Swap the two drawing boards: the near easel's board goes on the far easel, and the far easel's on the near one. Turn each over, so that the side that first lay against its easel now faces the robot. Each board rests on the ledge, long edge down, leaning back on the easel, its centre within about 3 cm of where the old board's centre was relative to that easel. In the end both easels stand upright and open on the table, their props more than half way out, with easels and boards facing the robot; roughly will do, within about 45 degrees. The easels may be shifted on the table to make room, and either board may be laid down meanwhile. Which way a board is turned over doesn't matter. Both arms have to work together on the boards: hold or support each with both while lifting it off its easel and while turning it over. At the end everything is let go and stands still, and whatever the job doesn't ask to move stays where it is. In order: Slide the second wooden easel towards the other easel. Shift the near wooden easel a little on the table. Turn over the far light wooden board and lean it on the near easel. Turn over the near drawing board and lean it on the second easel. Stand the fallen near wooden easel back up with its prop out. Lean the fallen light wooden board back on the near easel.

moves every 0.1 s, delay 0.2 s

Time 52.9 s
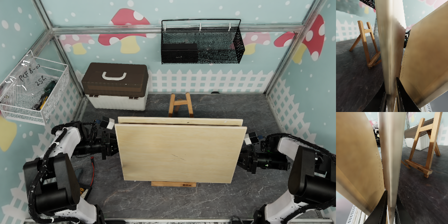C551 R559681341403516521525539588014 L462668350596518520525462411016

hold
hold
hold
R500492503500501500500 L500492500
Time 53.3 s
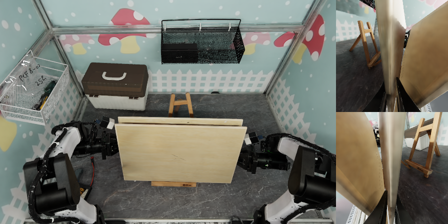C551 R559681341403516521525540588014 L462668350596518520525462411016

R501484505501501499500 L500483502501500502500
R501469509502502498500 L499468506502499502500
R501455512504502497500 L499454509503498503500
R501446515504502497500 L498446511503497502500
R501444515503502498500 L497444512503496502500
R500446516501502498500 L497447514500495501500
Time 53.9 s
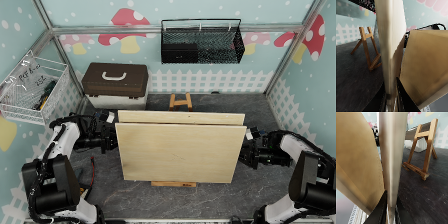C551 R560672345404518523528538588015 L463658354596519520526464410016

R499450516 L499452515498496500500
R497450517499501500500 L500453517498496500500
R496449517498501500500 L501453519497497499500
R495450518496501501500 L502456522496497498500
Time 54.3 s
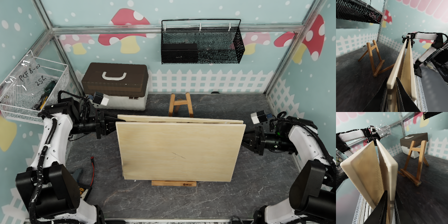C551 R562656352405519526532536588014 L461641360595519526531466411016

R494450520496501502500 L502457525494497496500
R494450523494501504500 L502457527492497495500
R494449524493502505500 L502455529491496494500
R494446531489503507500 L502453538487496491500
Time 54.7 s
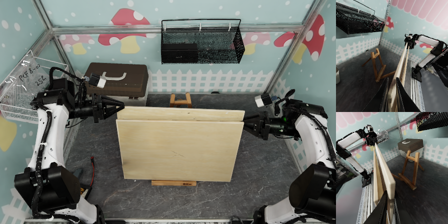C551 R562642359407522528535537586014 L461627367594518528533465412016

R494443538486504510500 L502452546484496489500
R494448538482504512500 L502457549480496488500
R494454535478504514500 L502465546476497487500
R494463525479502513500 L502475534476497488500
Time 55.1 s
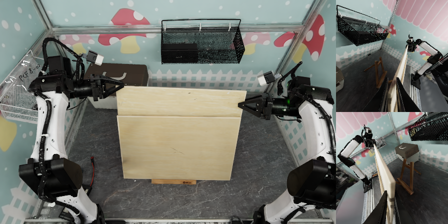C551 R563629371408522531538545581015 L461614382594514531534457416016

R492465518477502514500 L500480526474497488500
R491467513474502515500 L500482521472496488500
R489468507470502516500 L499483518471496487500
R488469504469502516500 L499485515471496488500
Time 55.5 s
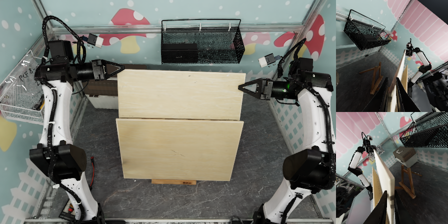C551 R563622381408520533538560570015 L461609393595511531530437429015

R487473501468501516500 L499488511472496488500
R486475500469501515500 L499490510472497489500
R486476499470500515500 L499492507473497489505
R486478499470500514500 L500493506475497490500
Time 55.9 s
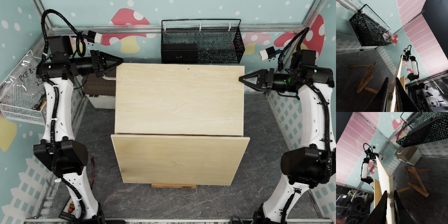C551 R562616383408518533533581548014 L460608397594509532525415453014

R487479498471500514500 L501495503475497490500
R486481497471500513500 L501496503475498491505
R487482495471500513500 L502498502475498491500
R487481495472501512500 L502497499476498491500
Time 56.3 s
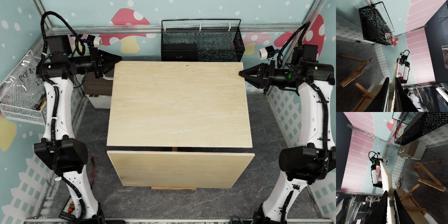C551 R562613384407517533525594522013 L458609400594509533517404479012

R488482494472501512505 L503499496475498491500
R488483494473501512500 L504500495474498491505
R489484492474501511500 L505497491476498492500
R490485490475501511500 L505499488476498493500
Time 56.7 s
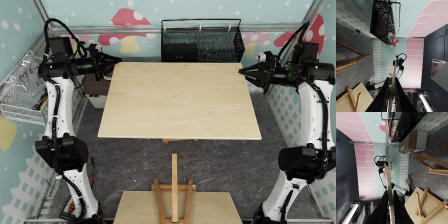C551 R561611384407516533515599493012 L458612401594510533509401507010

R490490486475501510500 L506505484475499494500
R491493482475501509500 L507508479475499494505
R492500474477500508505 L508516473476500495500
R493506467478500506500 L510522468477501497500
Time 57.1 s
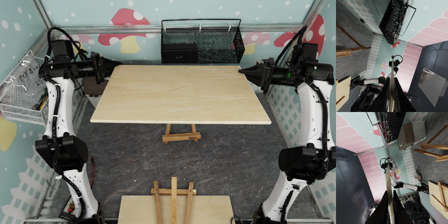C551 R561612384407516532504594466011 L458616400594513532502406533009

R493505467483500505500 L510514469484502498500
R493506465486499504500 L510513467487502500500
R493510464487499504500 L509518466488502501500
R493516462487499505500 L510523463487502502500
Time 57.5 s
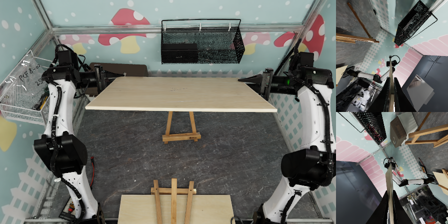C551 R561620377407520531499582443010 L459629394594518528499418557008

R492507470492498504505 L509512470492502502500
R491507473490498505500 L508513472491502502500
R491508476488499505500 L507515473489501502500
R491508476488499506500 L508514474489501501500
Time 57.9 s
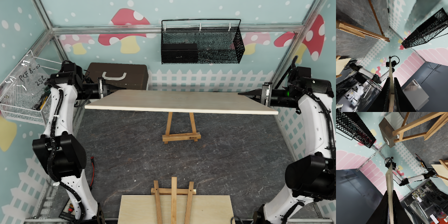C551 R562627372407522530496575434010 L459637388594523525501426567008

R491508481485499507500 L508517476485501500500
R491507486482500508500 L507516478483500500500
R491508492477501510500 L508519480478499499500
R492510497474501511500 L508521482475498497500
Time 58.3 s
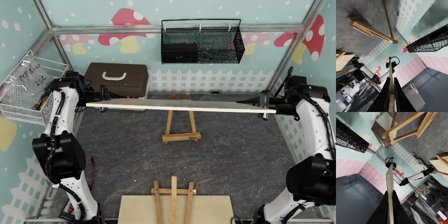C551 R562635368407525528494564423010 L459647384593529521502438578008

R493507505473502512500 L510518487474497496500
R495509512471502513500 L511518490473497495500
R497510519469503514500 L513518494472497494500
R498507523469504514500 L515517498471497492500
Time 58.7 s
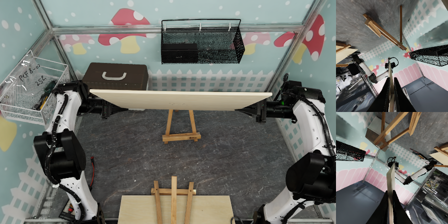C551 R562641369407526526488545411010 L459656381593534517499458591008

R500502527470505514500 L518517501470497490500
R501499529470506514500 L520514502470497489500
R504499533470507515500 L523511502470497488500
R506500535470508515500 L525508503470497488500
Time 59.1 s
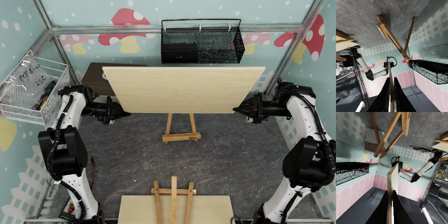C551 R564648378407526524481519404011 L461664382593536511495484598009

R507502537472508514500 L527506504471497488500
R508502537475507514505 L527503505474498487500
R506499533481506513500 L525498505479498487500
R504498528486504512500 L523495506483498488500
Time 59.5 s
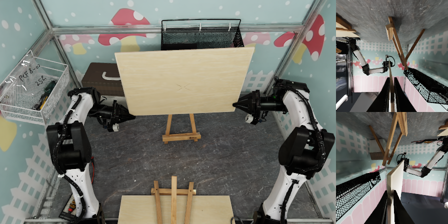C551 R568655390407527525472489405013 L466672383594535504491512599008

R502496522490503511500 L521492506488498488500
R501494519494502510505 L519490507492498488505
R500494515495502510500 L517490506493499488500
R499493513496501509500 L516489505495499488500
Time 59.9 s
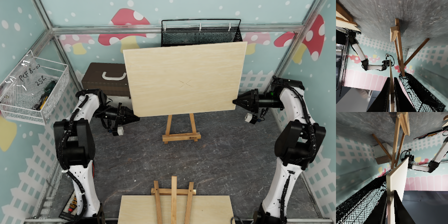C551 R571660397407527525468475409014 L469676385594534501489526596008

R498491512497501509500 L515488504496499488500
R497490511499501509500 L514485504497499489500
R497490509499501508500 L514486504498499489500
R497490510500500508500 L514487504498500489500
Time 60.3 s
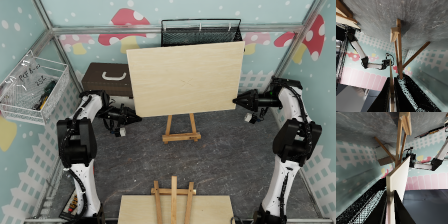C551 R573662400407527526466470411015 L471677386595532500489532594008

R497492510499500508500 L514488504498500489500
R496491508500500508500 L513488503498500489500
R495489505501500508500 L511485502499500490500
R495485504502500508500 L511483502501500490500
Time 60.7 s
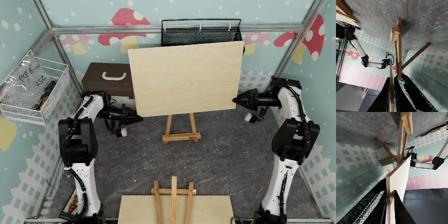C551 R574664402407527526466467412015 L472679387595531500489535593008

R494485503503500507500 L511483501501500490500
R494485503503500507500 L511483501501500491500
R494485503503499507500 L510484501501500491500
R493484501504499507500 L509485501502500491500
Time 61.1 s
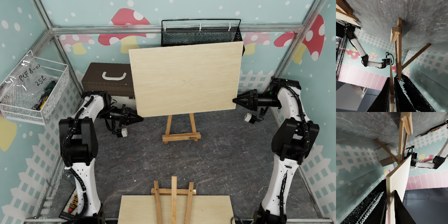C551 R574665403407526526466466413015 L472678387595530500489536593008

R493484501504499506500 L508485500502500492500
R492485501504499506500 L508486500501500493500
R492486500504498506500 L507487499501500493500
R492485500504498506500 L507487499501500493500
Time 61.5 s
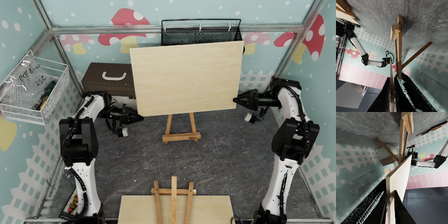C551 R574664403407526527465465413015 L472678387596529500489536593008

R492485500504498506500 L507487499501501493500
R492485500504498506500 L507488499501501494500
R492486500504498506500 L507488499501500494500
R491487500504498506500 L507489499501500494500
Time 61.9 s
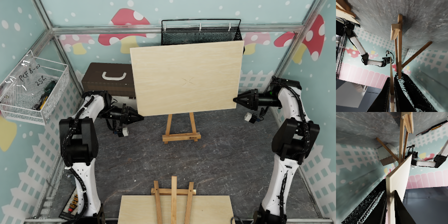C551 R574664403407525527465465413015 L473677387596528500489536593008

R491487500504498506500 L506489499501500494500
R491487500504498506500 L506489498501500494500
R491487500504498506500 L506489498501500494500
R490492498504497503500 L506493497501501494500
